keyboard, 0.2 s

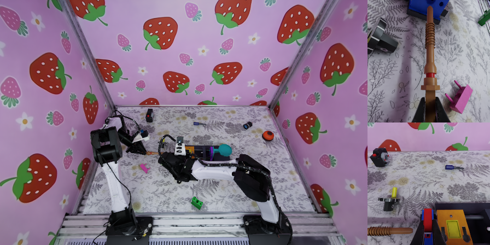R -17 760 454, 2 42 91, 100 0 -2, 10. L -224 833 473, 71 65 -28, -1 -38 -92, 12. Camera 883, 0 77 64, 100 0 0

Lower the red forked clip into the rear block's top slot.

R> x10 L> d5 x12
